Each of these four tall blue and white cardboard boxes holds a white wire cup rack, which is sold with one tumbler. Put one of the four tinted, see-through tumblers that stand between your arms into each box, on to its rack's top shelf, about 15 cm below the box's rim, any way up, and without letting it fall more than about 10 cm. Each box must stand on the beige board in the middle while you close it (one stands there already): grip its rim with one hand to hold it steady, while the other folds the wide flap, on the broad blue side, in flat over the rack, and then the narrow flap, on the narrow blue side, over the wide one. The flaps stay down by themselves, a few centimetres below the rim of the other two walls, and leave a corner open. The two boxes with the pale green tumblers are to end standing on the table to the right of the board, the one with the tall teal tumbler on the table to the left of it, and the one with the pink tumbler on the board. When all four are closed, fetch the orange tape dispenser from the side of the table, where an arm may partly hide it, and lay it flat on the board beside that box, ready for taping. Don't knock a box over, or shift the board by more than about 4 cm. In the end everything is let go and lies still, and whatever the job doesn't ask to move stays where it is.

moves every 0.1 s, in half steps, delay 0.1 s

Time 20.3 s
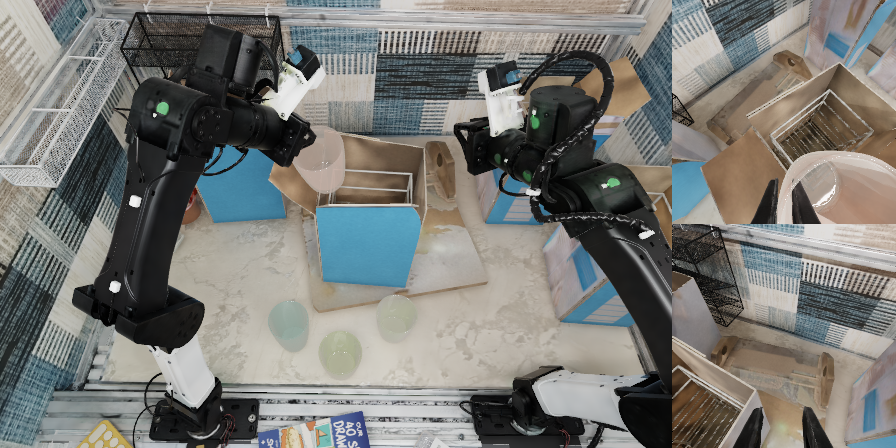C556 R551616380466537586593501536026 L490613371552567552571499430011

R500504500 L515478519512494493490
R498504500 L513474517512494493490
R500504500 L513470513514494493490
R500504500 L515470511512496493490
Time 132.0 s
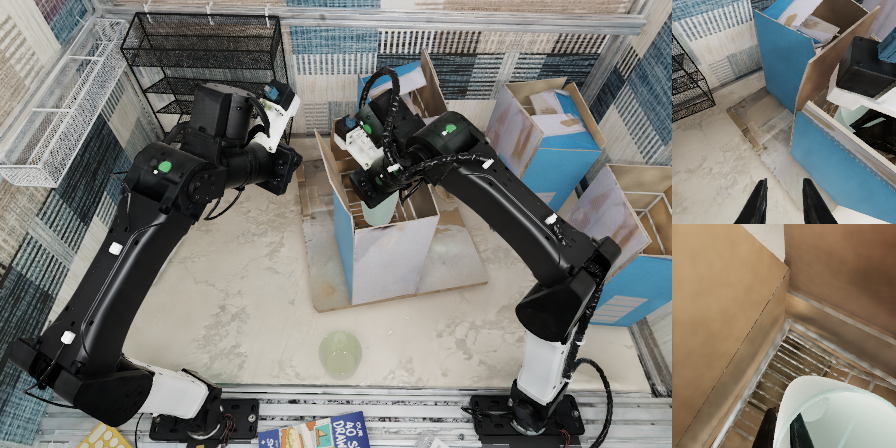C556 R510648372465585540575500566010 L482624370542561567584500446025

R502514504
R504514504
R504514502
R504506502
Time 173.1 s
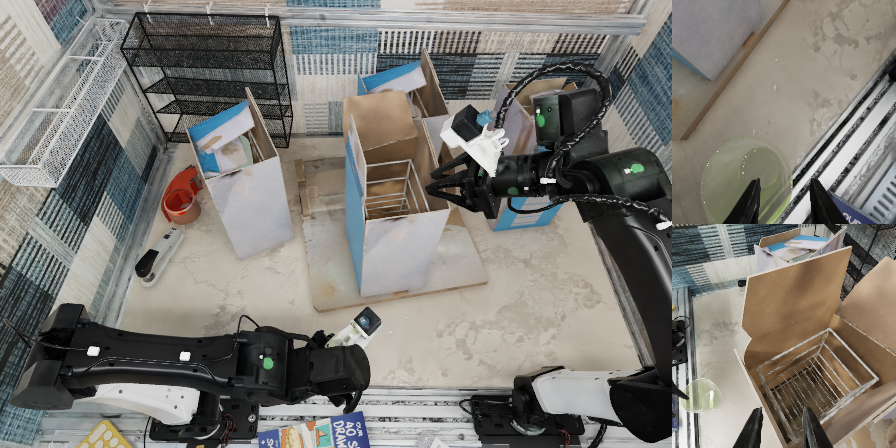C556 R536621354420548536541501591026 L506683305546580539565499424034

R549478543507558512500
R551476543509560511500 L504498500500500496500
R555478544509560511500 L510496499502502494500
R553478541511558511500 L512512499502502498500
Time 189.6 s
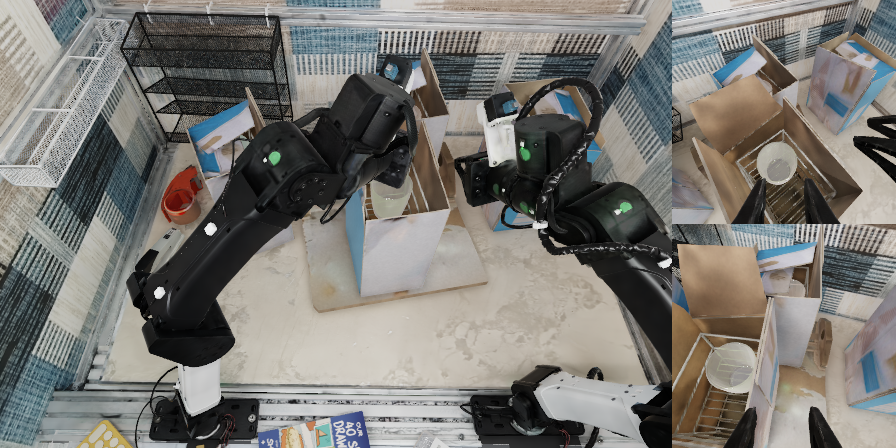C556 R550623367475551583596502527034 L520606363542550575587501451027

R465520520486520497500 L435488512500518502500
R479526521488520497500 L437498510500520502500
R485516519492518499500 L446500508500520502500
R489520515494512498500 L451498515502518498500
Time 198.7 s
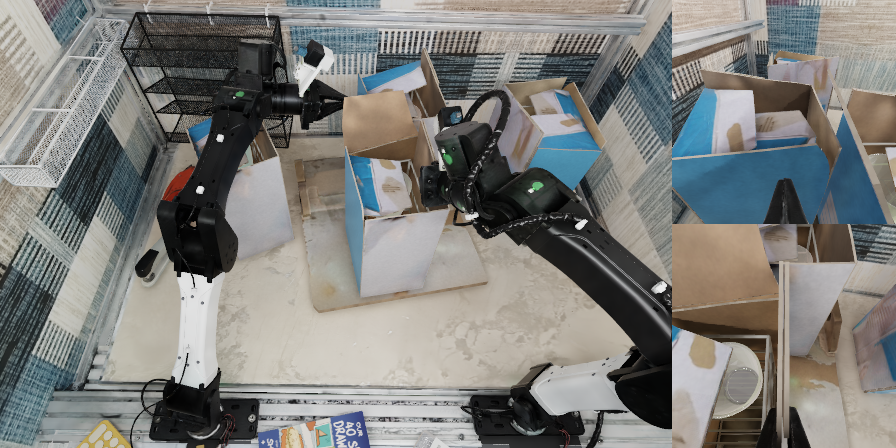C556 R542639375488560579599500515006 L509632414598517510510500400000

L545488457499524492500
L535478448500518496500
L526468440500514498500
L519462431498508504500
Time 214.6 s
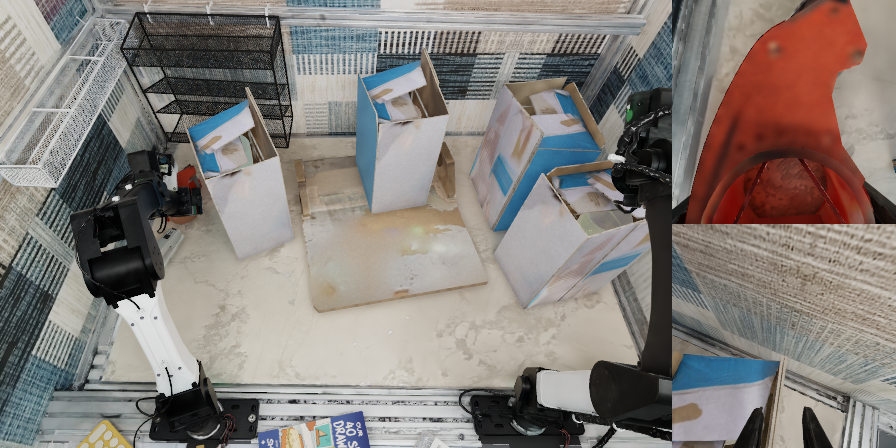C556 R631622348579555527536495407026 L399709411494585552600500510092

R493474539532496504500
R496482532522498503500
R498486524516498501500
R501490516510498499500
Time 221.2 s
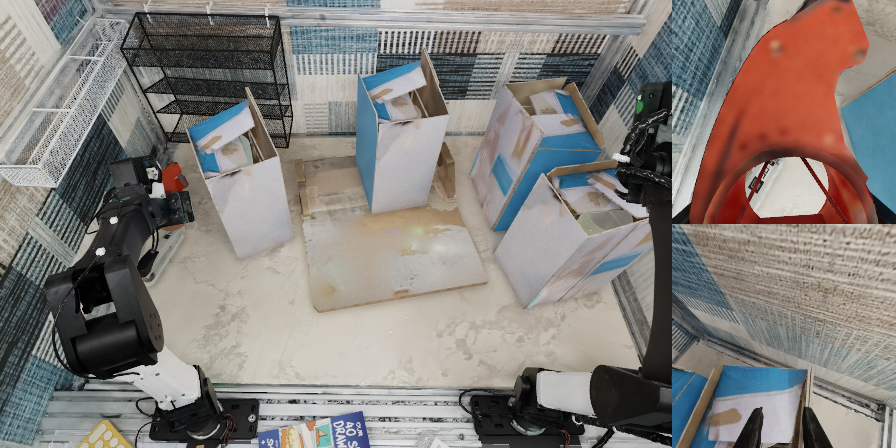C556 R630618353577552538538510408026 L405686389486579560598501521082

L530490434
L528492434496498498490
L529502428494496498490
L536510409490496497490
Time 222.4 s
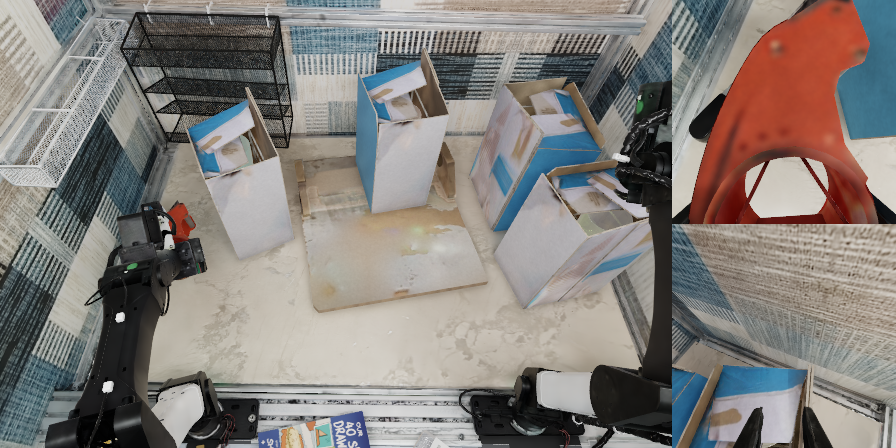C556 R630618353577552538538510408026 L418682356484579559596500526082

L523520422488490499490
L527516426490488499490
L535518426492488499490
L541516423492488499490
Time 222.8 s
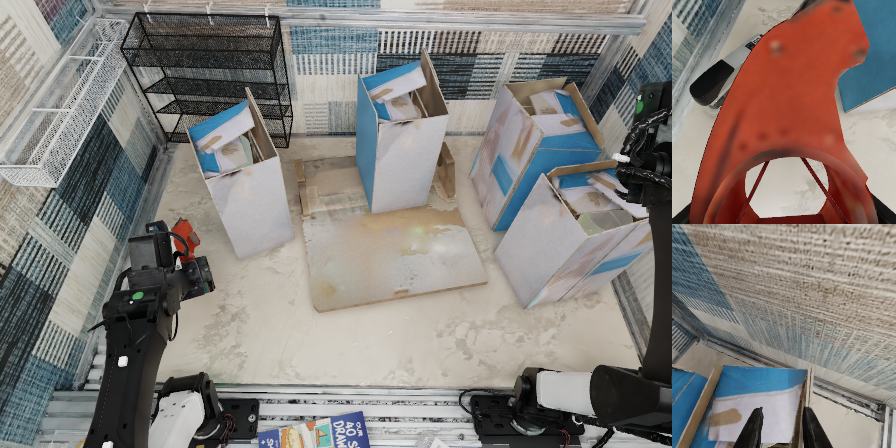C556 R630618353577552538538510408026 L423683346483579559596499529082

L548512437494490498490
L555512450494492498490
L550516463494492498490
L547514477494494500490
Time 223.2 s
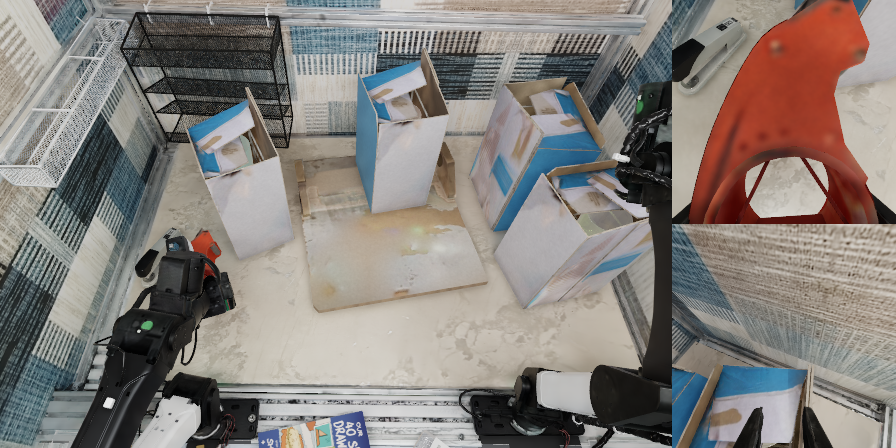C556 R630618353577552538538510408026 L436682339489577562597495524082

L545510489494494504490
L556508498494498506490
L544502503496500506490
L543490515500498504490
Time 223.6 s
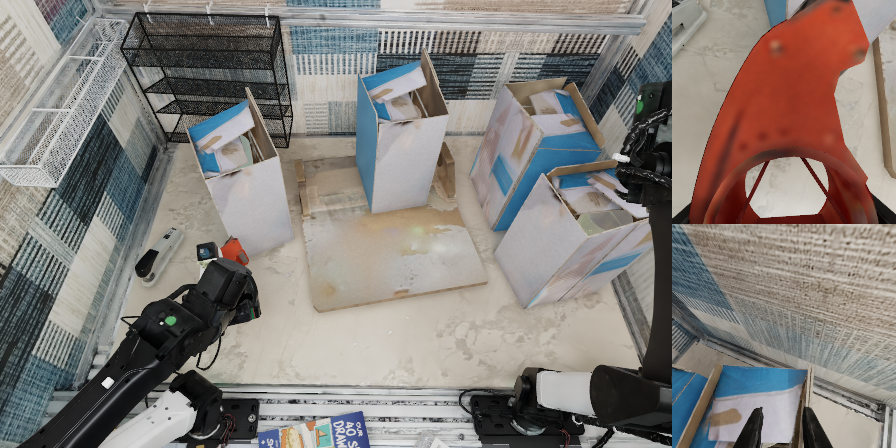C556 R630618353577552538538510408026 L450686336494581558599495516082

L550486527504498504490
L569484536504504504490
L558484534504504504490
L555486540504502506490
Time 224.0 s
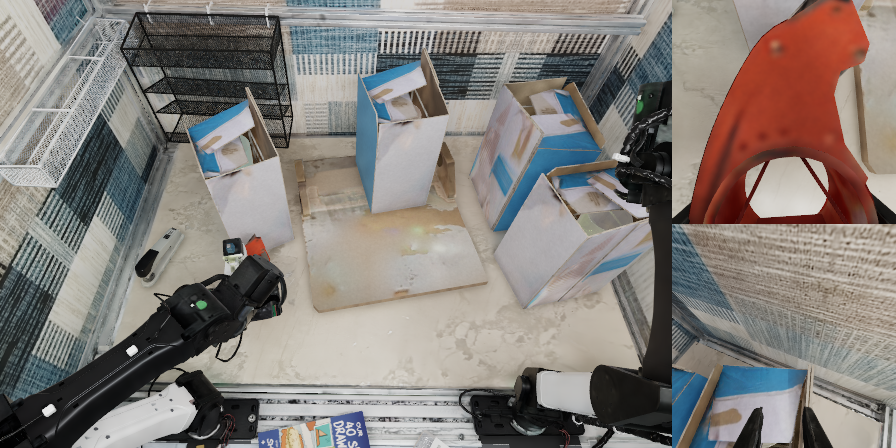C556 R630618353577552538538510408026 L458687339495582557599497514082

L557484544504504506490
L572484551504506506490
L553486543506504506490
L551488545504504506490
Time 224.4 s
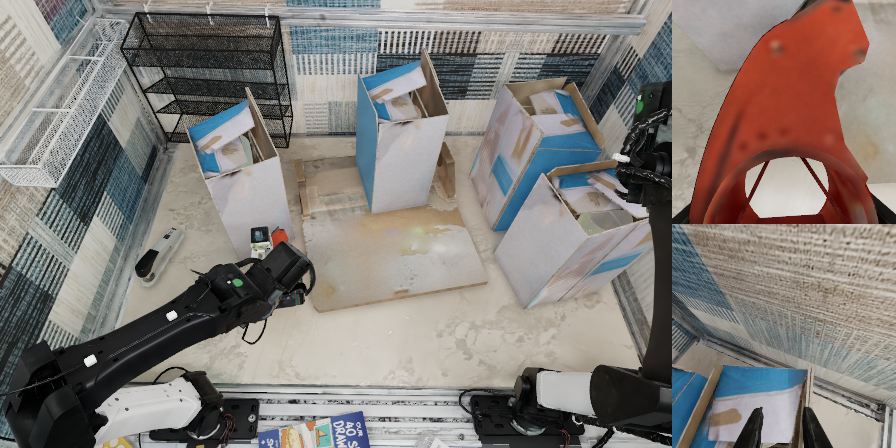C556 R630618353577552538538510408026 L468687345496583556599498510082

L551490551504504506490
L564490562502506506490
L547492545502506506490
L543494547502508506490
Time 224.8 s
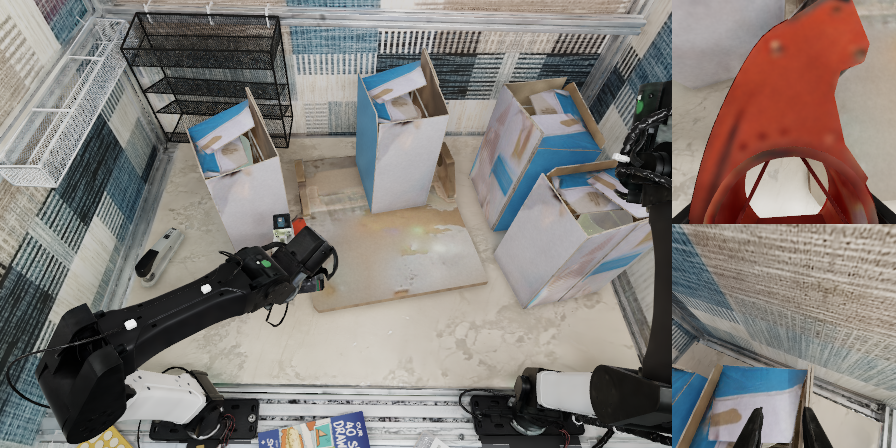C556 R630618353577552538538510408026 L477687352497583556600498509082

L542496555500508506490
L553500569499508508490
L539500552498506506490
L532502554498506506490
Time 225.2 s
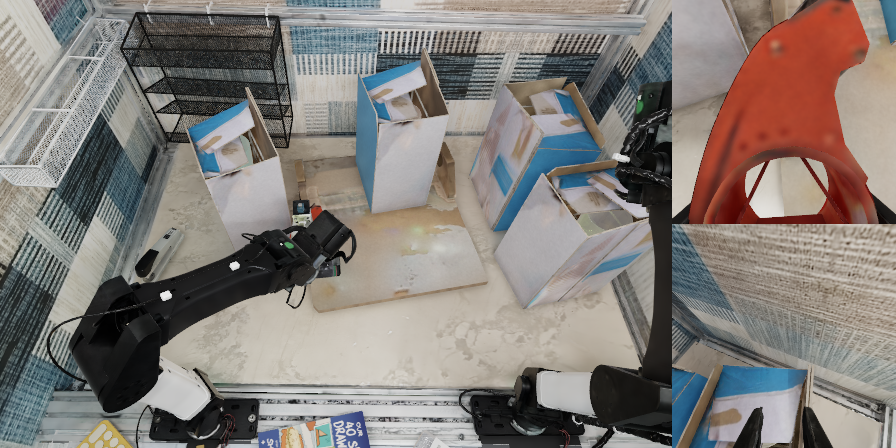C556 R630618353577552538538510408026 L485687360498583556600499506082

L528502560496504506490
L537506580496504506490
L528508558496504506490
L524512557496504506490
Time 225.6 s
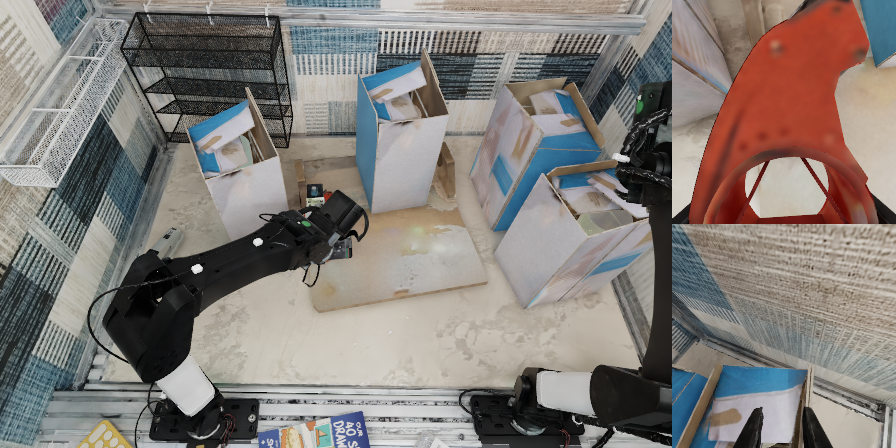C556 R630618353577552538538510408026 L491688370498583556600499506082

L522512561496504506490
L529514580496504504490
L520516561496504506490
L516524559494504506490
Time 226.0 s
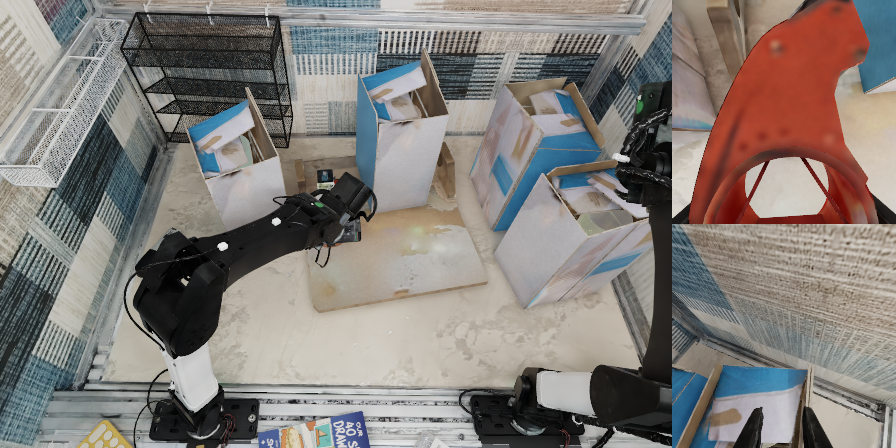C556 R630618353577552538538510408026 L495689381498583556600498505082

L518528561494504506490
L521532575494502504490
L510532553494502506490
L505536542494502506490
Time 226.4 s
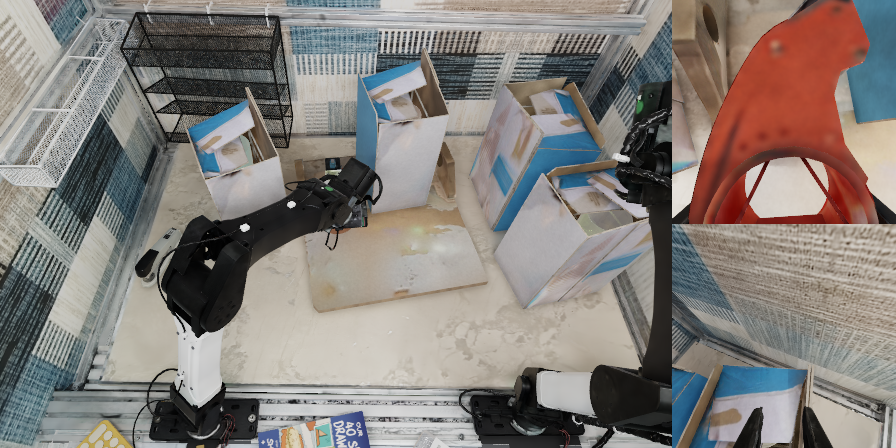C556 R630618353577552538538510408026 L499692391499583555600498506082

L504534536494502506490
L507532538496502504490
L502536532496502504490
L497536522496502504490
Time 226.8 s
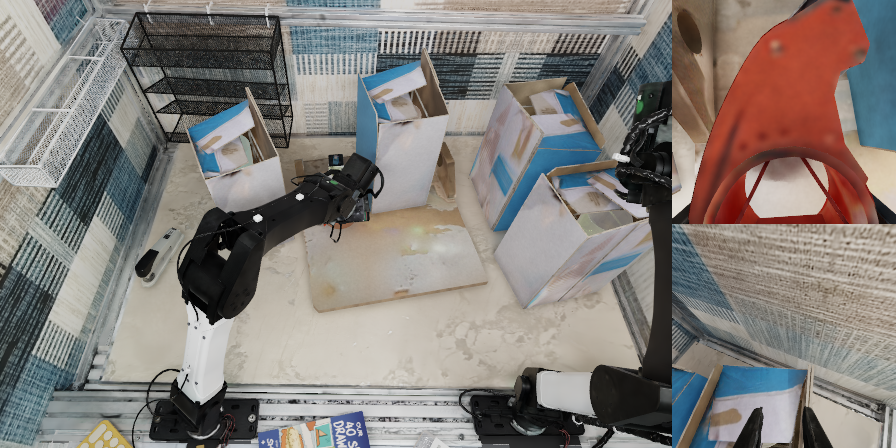C556 R630618353577552538538510408026 L500697397498584554600498506082

L499528516496502504490
L501526512496502504490
L501526510496502504490
L501526510496502504490
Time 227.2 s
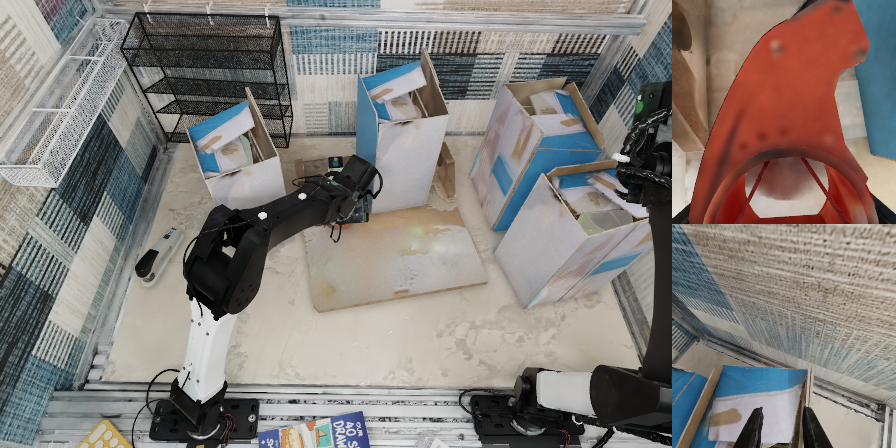C556 R630618353577552538538510408026 L500700398498584554600499506082

L499528508496502506490
L496530506496502506490
L496532506496502506490
L496528504496502506490
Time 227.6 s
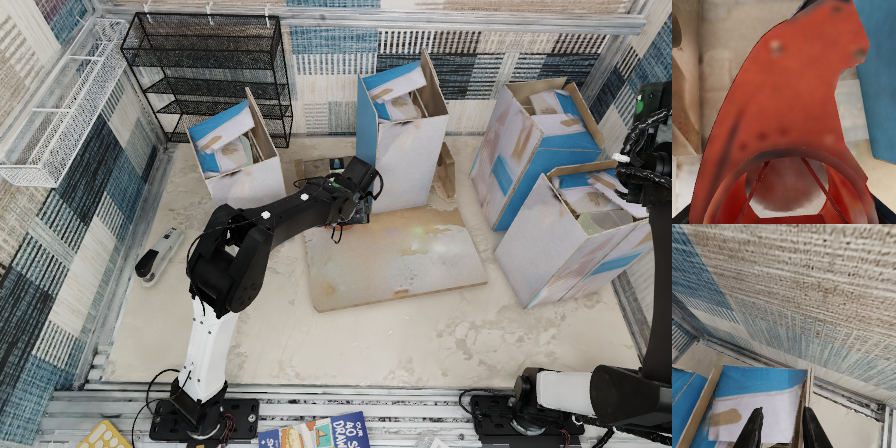C556 R630618353577552538538510408026 L501702399498584554600498506082

L494528502494502506490
L492526501494502506490
L492524499494502506490
L492524499494502506490
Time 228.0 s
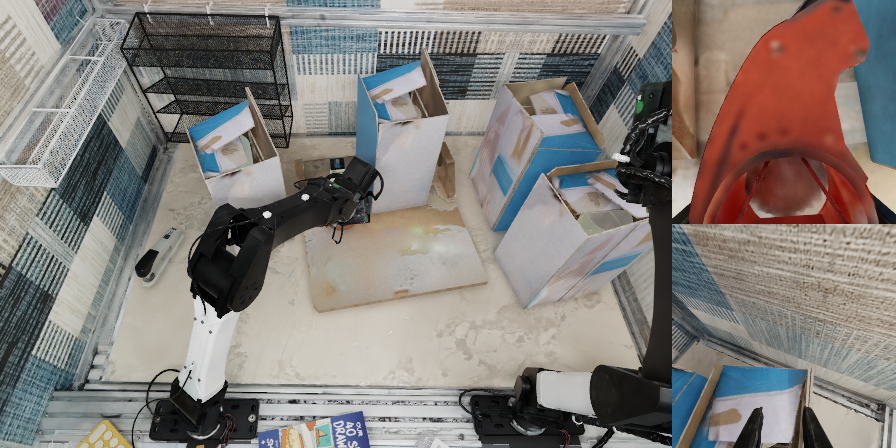C556 R630618353577552538538510408026 L501702399499584554600498506082

L490524499493502509490
L492522499494502506490
L492516499494500506490
L496504498
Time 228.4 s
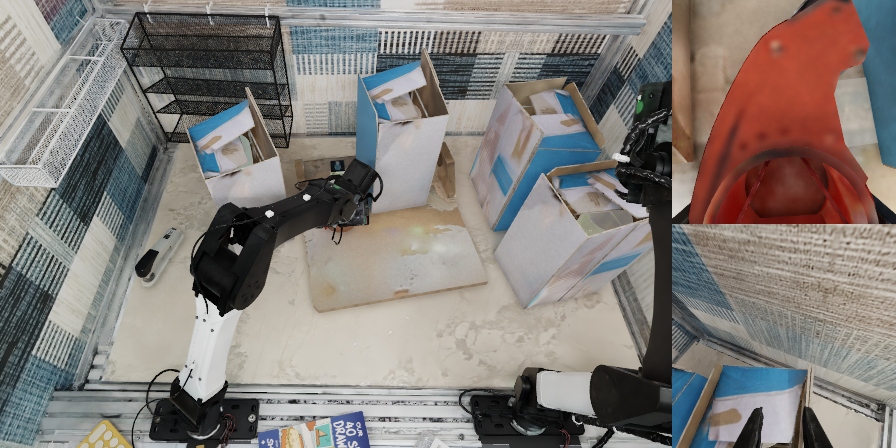C556 R630618353577552538538510408026 L501705399498585553600499505082

L496504498
L496504498
L496504498
L496504498
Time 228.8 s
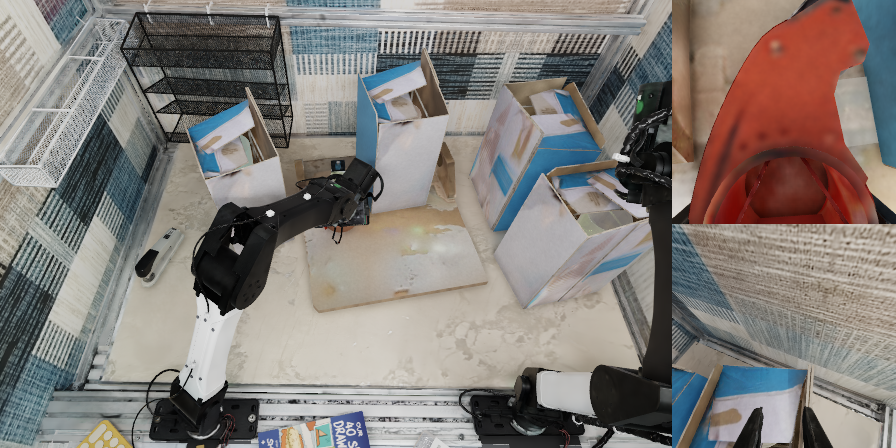C556 R630618353577552538538510408026 L501705399497585552600500505082

L496504498
L496504498
L496504498
L496504498
L496504498
L496504498
L496504498
L496504498
L496504498
L496504498
L496504498
L496504498
L496504498
L504490500504502500514
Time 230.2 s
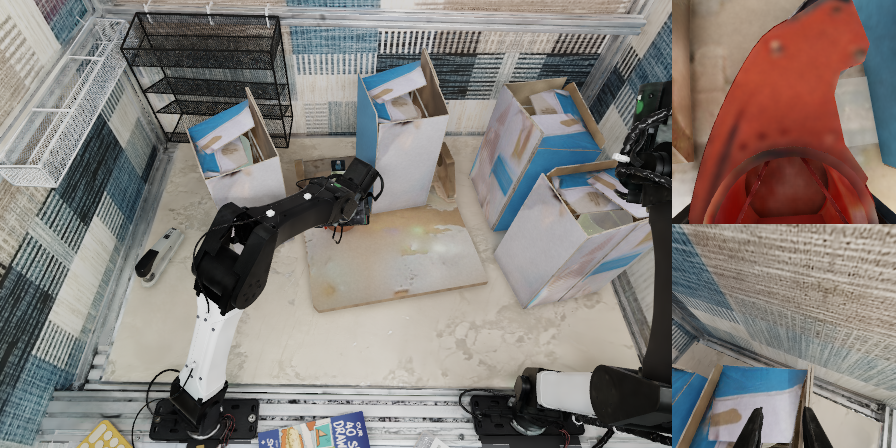C556 R630618353577552538538510408026 L501705399497585552600500505082

L514476499506506498511
L511460485504504498511
L510444469504504498500
L515414457506504494500
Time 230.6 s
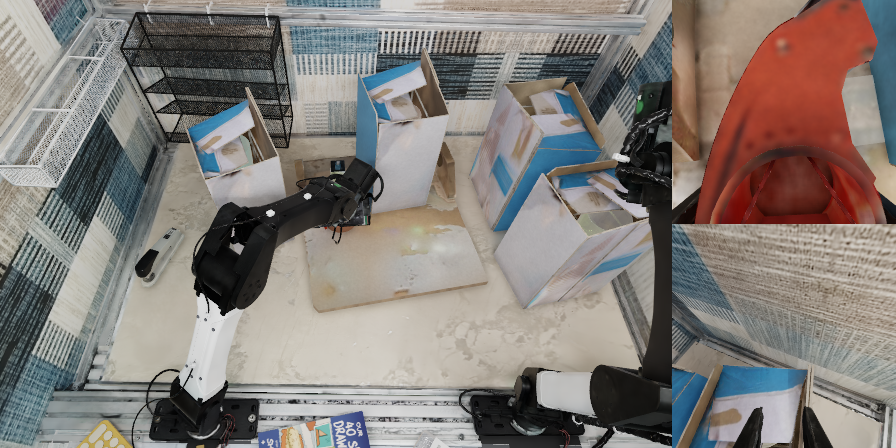C556 R630618353577552538538510408026 L500705399495586552600503505092

L519382449507504491500
L526370434509504487500
L527372426511504485500
L526398434509502487500
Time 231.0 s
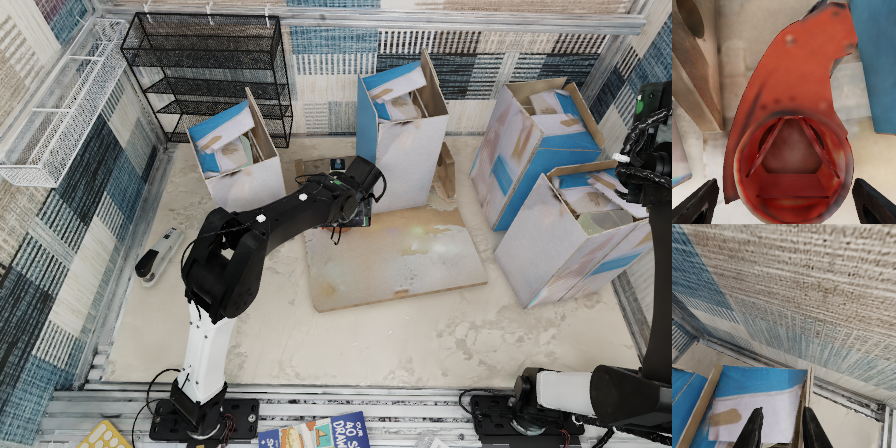C556 R630618353577552538538510408026 L500696392494586551600504505092

L516430445505502490500
L513454459503502492500
L510462465503502492500
L514456467505502490500
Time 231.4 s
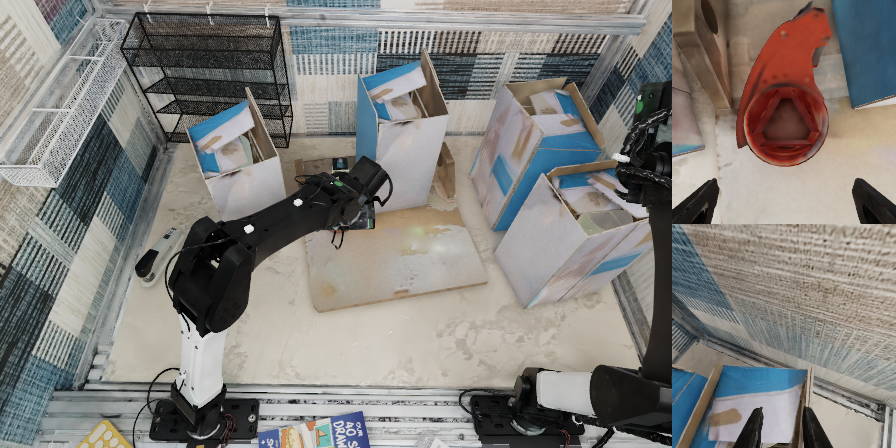C556 R630618353577552538538510408026 L501689386494586551600504504092

L518448469507502487500
L520444471509502485500
L518446473509504487500
L517452477509504487500
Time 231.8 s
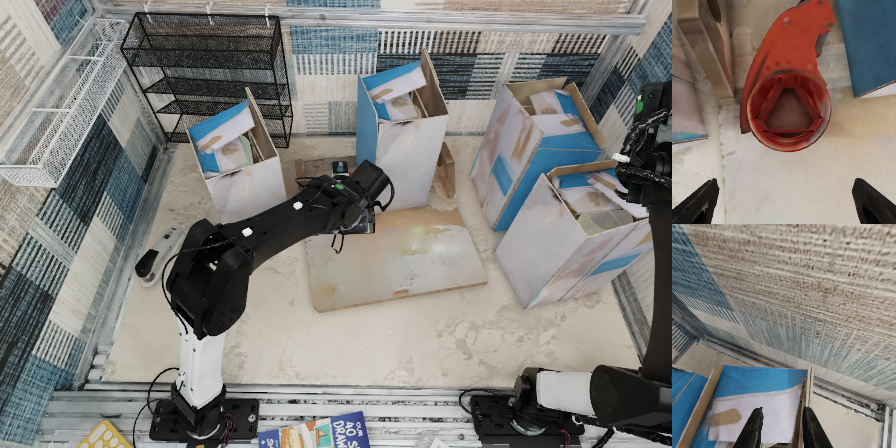C556 R630618353577552538538510408026 L500689383494586551600505505092

L517456483509504487500
L517458487507502487500
L519456489509502487500
L519456489509504487500
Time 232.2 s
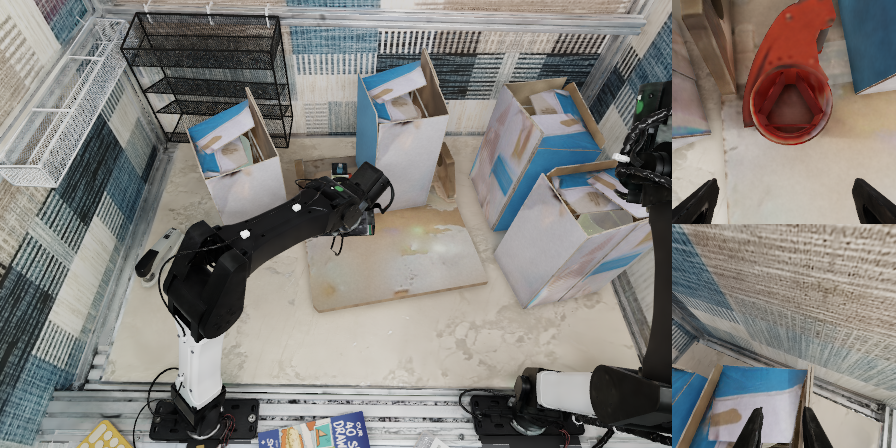C556 R630618353577552538538510408026 L500688382493586551600505505092

L521454491509504485500
L517460491507504487500
L514472497505502490500
L510490499502502494500
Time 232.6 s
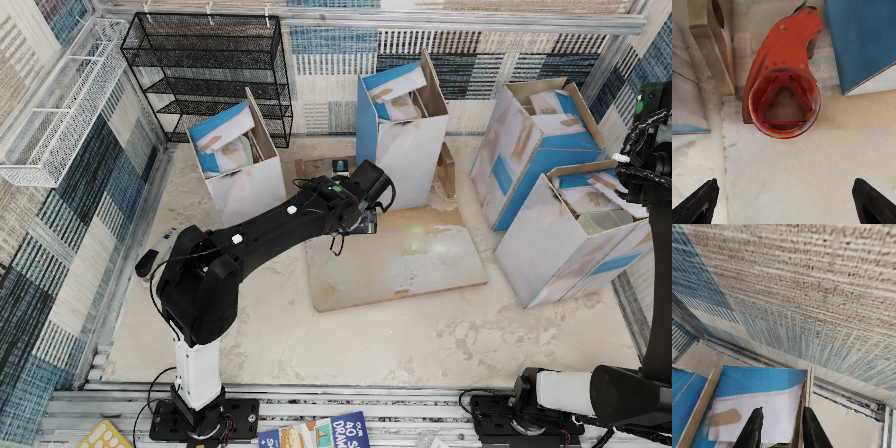C556 R630618353577552538538510408026 L501683381497584554600501504092

L508504501
L508506499
L506506500
L504506500
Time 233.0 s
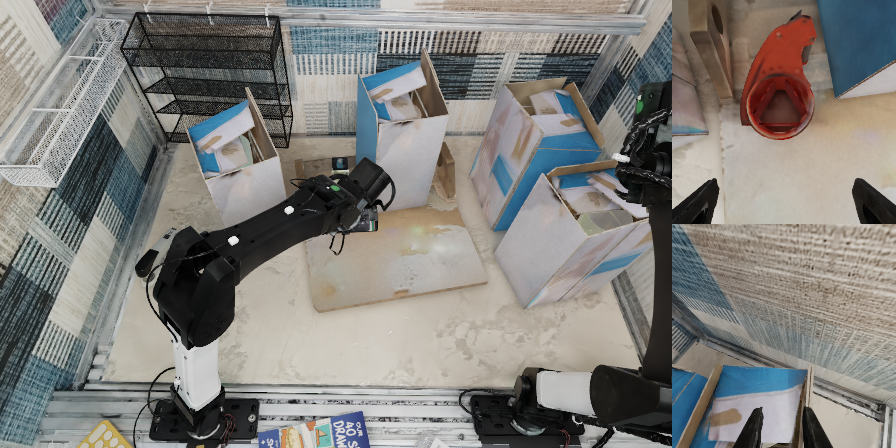C556 R630618353577552538538510408026 L502682381499584554600499504092

L502506500
L502506500
L500506500
L500506500
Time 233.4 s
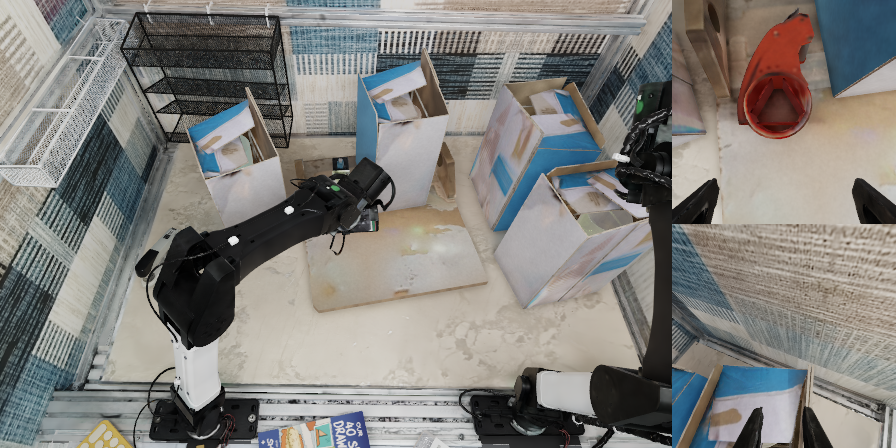C556 R630618353577552538538510408026 L503682381499584554600499503092

L500504500
L500506500
L500504500
L500504500
L500504500
L500504500
L500504500
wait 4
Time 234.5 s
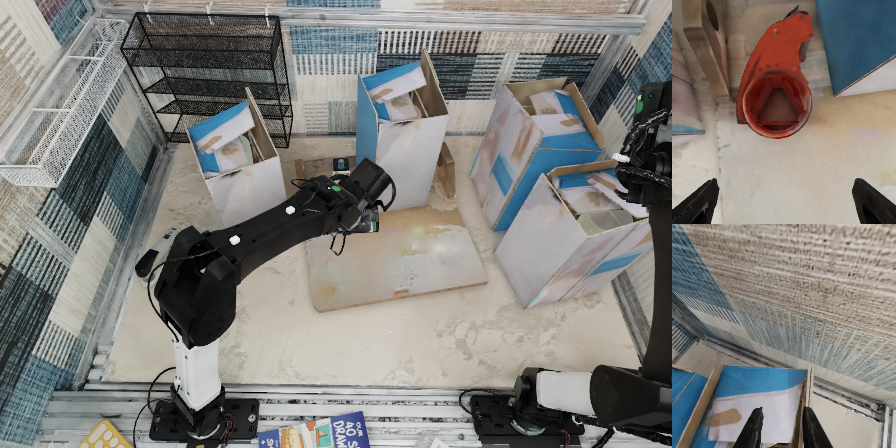C556 R630618353577552538538510408026 L503683381499584554600499503092

hold
hold
hold
hold
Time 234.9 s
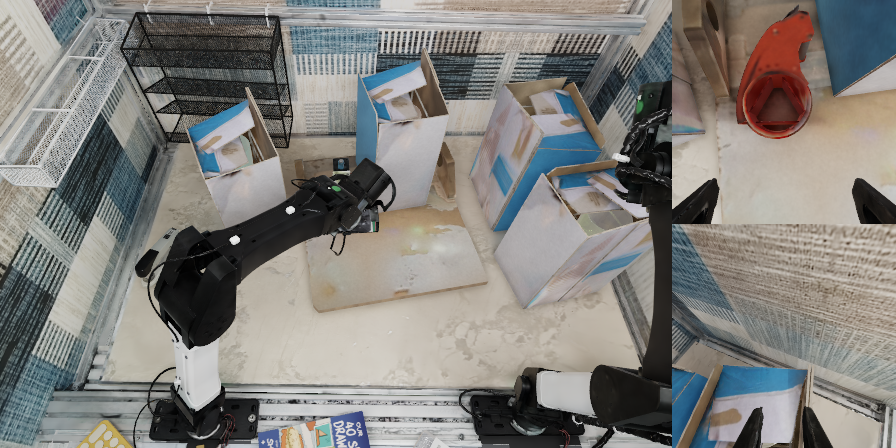C556 R630618353577552538538510408026 L503683381499584554600499503092

hold
hold
hold
hold
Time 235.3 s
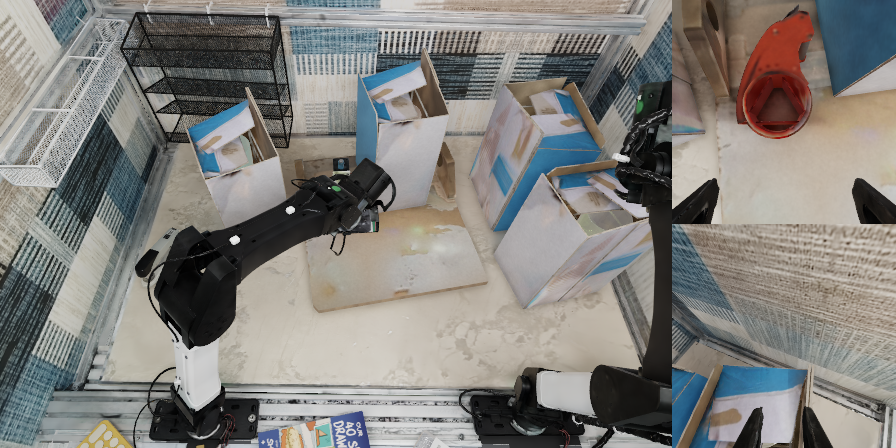C556 R630618353577552538538510408026 L503683381499584554600499503092

hold
hold
hold
hold
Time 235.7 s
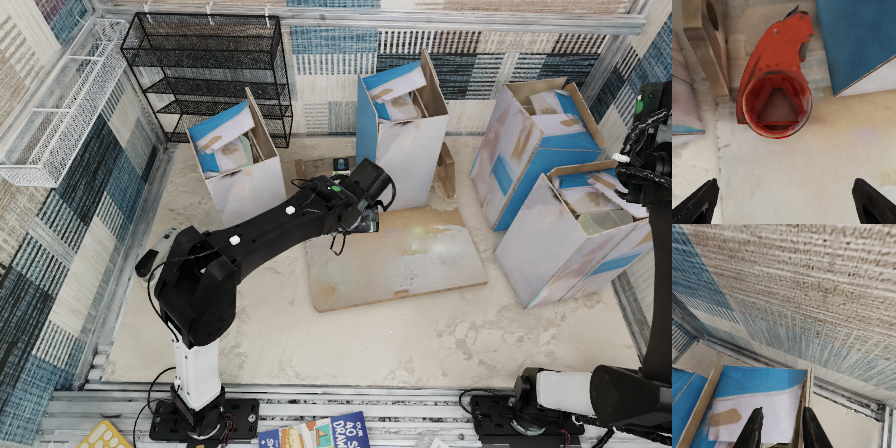C556 R630618353577552538538510408026 L503683381499584554600499503092

done
